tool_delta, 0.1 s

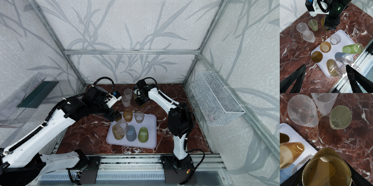R 14 661 452, -19 94 27, 78 -2 62, 71. L -151 523 299, 41 82 40, 70 0 -71, 95. Camera 799, 0 77 64, 100 0 0

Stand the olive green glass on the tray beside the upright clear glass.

R473508458505501491487 L517471526503502496501
